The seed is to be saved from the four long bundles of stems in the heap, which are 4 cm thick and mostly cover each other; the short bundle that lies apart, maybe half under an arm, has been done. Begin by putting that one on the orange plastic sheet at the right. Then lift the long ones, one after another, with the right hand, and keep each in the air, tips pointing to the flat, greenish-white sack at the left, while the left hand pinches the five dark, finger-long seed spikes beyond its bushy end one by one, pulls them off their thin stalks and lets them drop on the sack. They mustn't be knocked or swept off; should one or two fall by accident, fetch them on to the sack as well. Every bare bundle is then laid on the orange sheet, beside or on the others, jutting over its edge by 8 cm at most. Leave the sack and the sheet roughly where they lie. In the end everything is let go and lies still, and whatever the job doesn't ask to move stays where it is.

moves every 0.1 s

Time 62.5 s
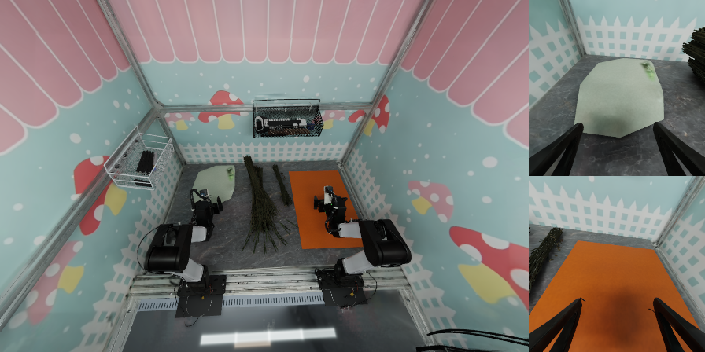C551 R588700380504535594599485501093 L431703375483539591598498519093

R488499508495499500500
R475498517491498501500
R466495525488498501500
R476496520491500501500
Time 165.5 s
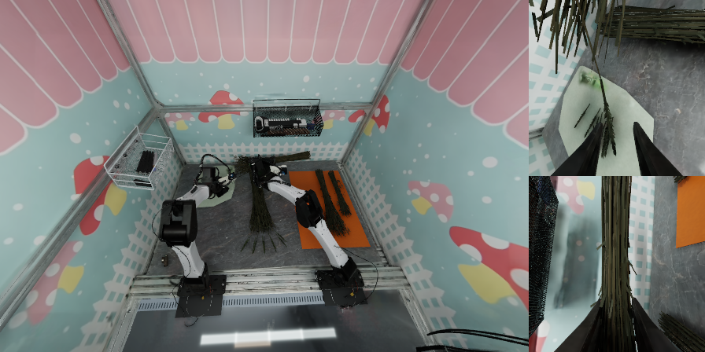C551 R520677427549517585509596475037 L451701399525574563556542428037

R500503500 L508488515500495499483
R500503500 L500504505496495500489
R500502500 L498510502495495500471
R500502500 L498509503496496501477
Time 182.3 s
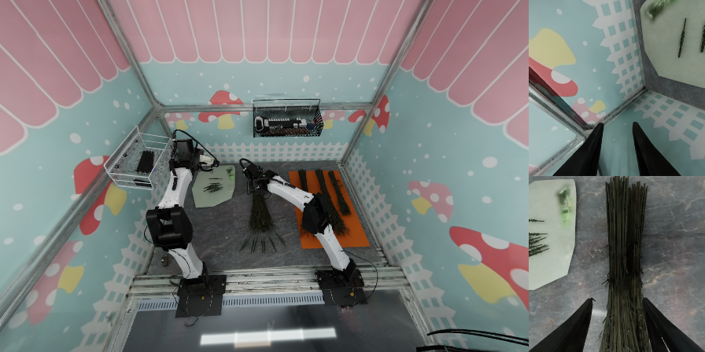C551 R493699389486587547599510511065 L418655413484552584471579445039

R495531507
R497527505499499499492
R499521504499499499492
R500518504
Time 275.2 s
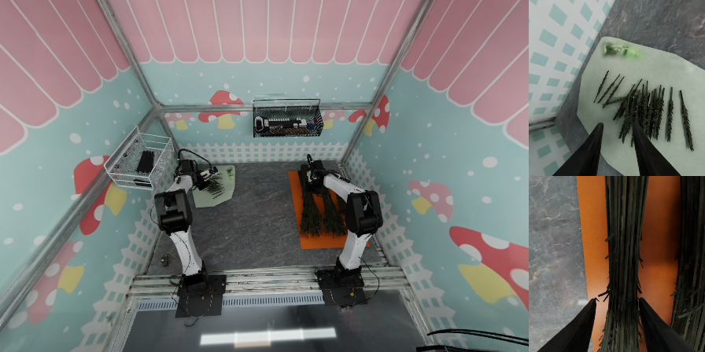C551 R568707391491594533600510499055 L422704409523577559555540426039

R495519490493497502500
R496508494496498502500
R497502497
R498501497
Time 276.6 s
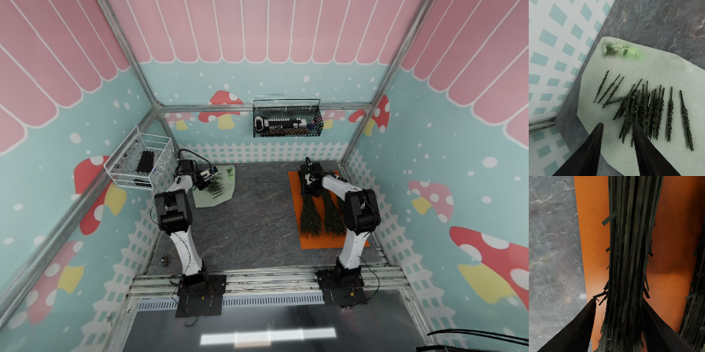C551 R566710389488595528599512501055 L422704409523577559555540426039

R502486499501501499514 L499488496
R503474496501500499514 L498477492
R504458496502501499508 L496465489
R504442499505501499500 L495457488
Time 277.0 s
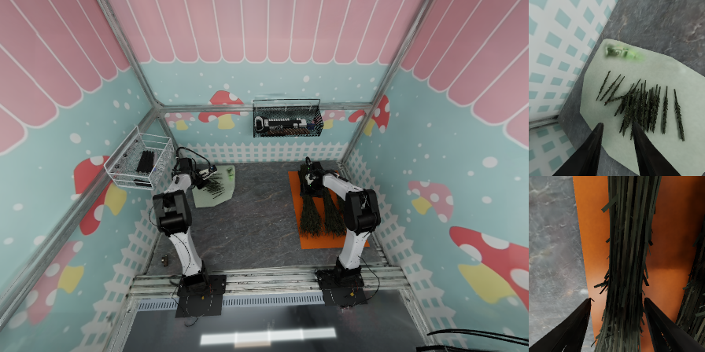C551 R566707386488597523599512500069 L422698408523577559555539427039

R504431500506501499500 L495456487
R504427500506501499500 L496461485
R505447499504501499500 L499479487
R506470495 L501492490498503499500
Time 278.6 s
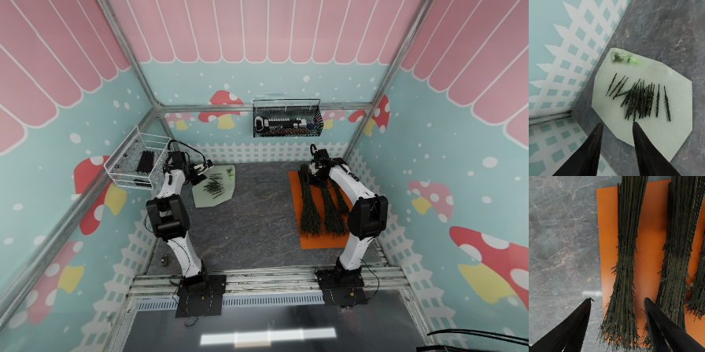C551 R567686387488595529599512501069 L420686404524577559555540426039

R500503500
R500503500
hold
hold
R500502499
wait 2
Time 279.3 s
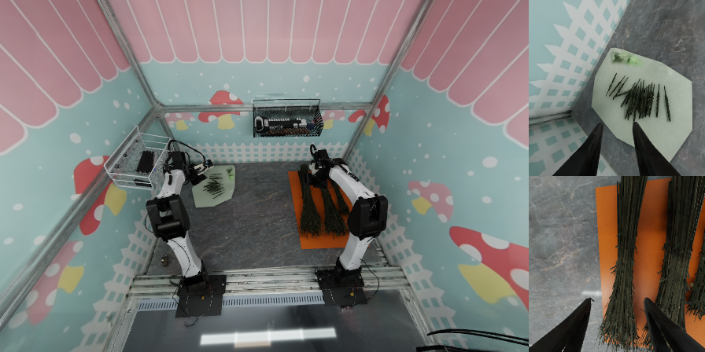C551 R567687387488595529599512501069 L420686404524577559555540426039

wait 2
L507501500
L512500501
L516500502
L516498504
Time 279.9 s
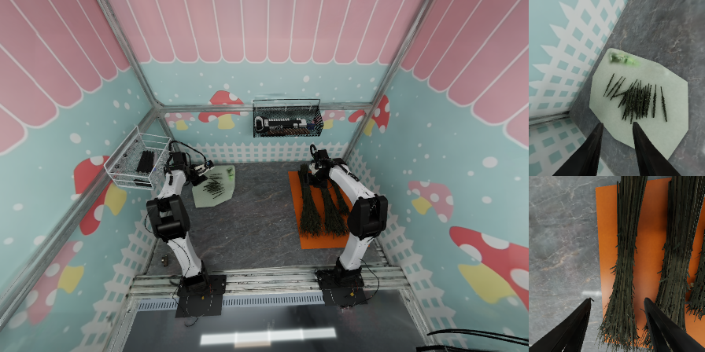C551 R567687387488595529599512501069 L422687403525577558554539425039

L515498505
L512498505
L510499505502497501500
L510499505501497501500
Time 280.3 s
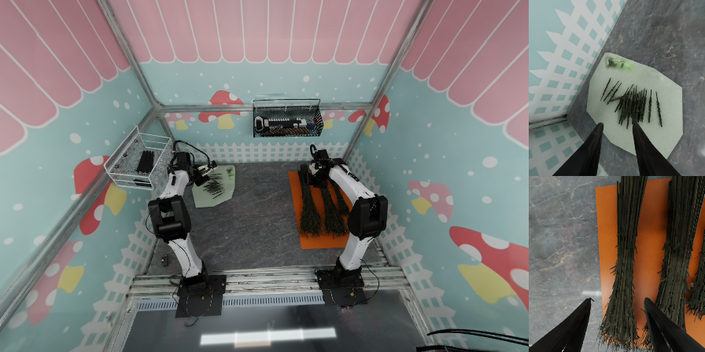C551 R567687387488595529599512501069 L426687403525578558554538425039

L509498506502498501500
L506497507502498502500
L503497506502498502500
L502498505501498501500
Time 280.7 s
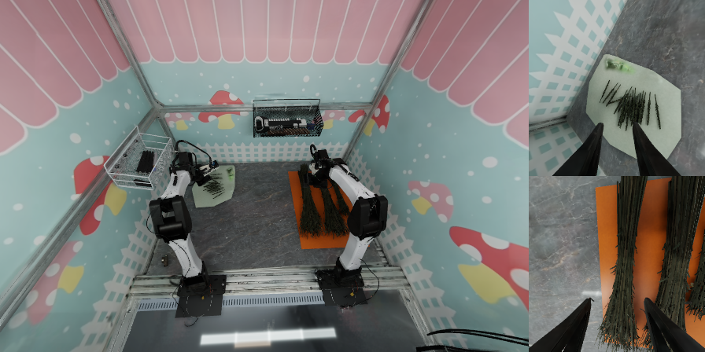C551 R567687387488595529599512501069 L428687403525577558554539425039

L502498505
L502498505
L502498505
L501497505
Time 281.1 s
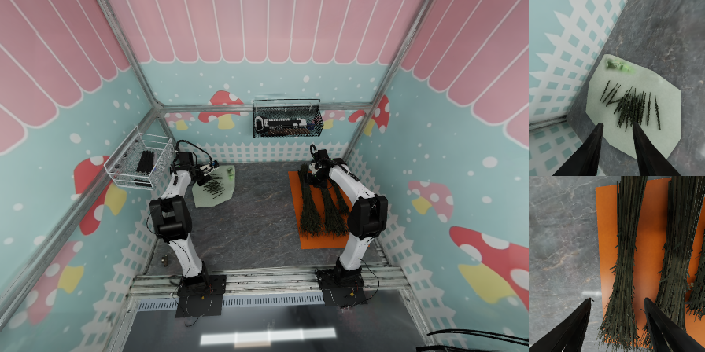C551 R567687387488595529599512501069 L428687403524578558555539426039

L501497504
L500498503
L499498503
L499498502
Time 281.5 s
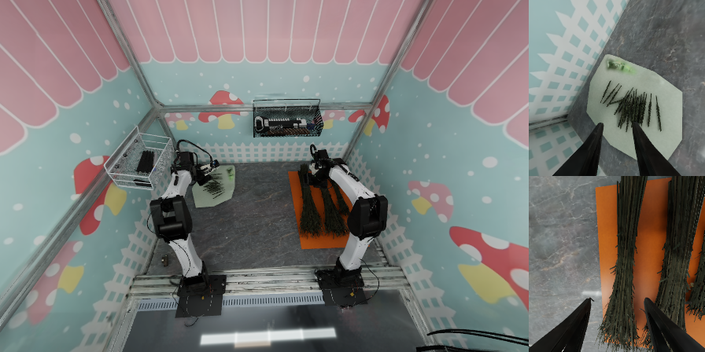C551 R567687387488595529599512501069 L428687404524577559555539426039

L499498502
L500498502
hold
hold
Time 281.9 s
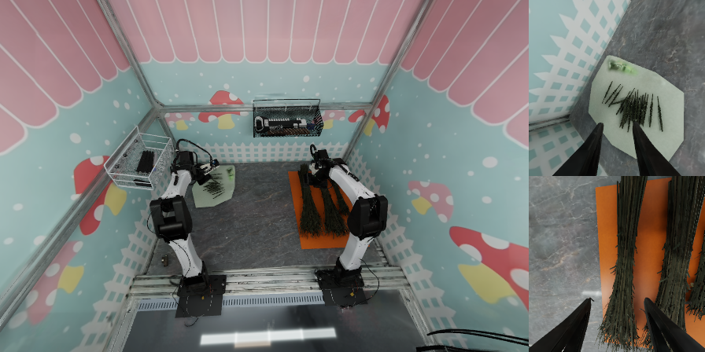C551 R567687387488595529599512501069 L428686405523577560555540427039

L500502500
L500503499
L500503499
L500503499
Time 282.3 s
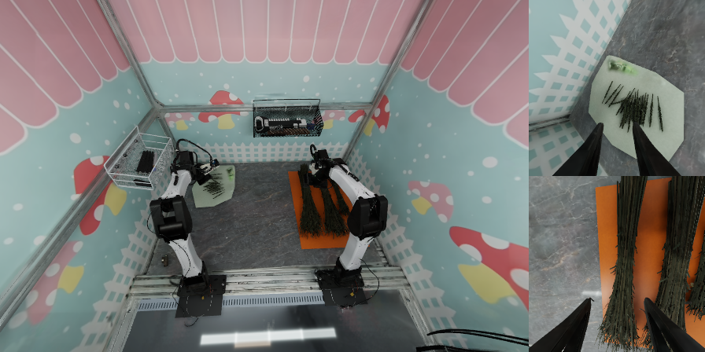C551 R567687387488595529599512501069 L428686405523577560555540427039

L500502499
L500502499
L500502499
L500502499
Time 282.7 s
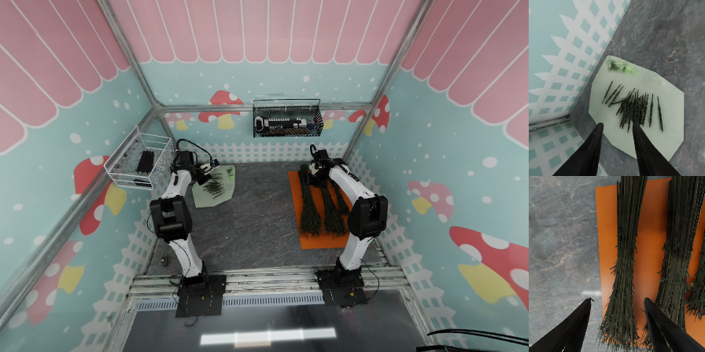C551 R567687387488595529599512501069 L428686405523577560555540427039

L500502500
L500502499
L500502499
L500502499
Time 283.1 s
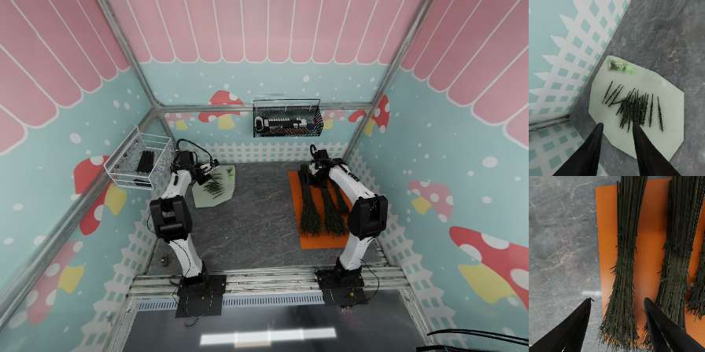C551 R567687387488595529599512501069 L428686405523577560555540427039

L500502500
L500502500
L500502499
done
